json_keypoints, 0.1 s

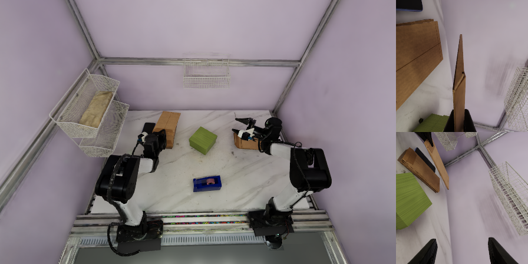R 421 -193 220, 56 82 -8, 42 -20 89, 59. L 464 202 141, 95 -22 -24, 23 -6 97, 6. Camera -115 77 875, 61 -8 -79, -9 -100 3
{"right": {"points": [353.1, -291.9, 230.2, 404.0, -185.3, 185.1, 437.3, -201.0, 255.5]}, "left": {"points": [350.5, 228.1, 169.2, 467.1, 200.7, 153.7, 461.1, 202.3, 128.2]}}

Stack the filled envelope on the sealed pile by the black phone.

{"right": {"points": [358.9, -303.1, 219.6, 401.3, -194.0, 171.6, 441.0, -209.0, 239.7]}, "left": {"points": [355.9, 235.8, 140.3, 473.6, 217.3, 123.2, 469.2, 217.9, 103.7]}}
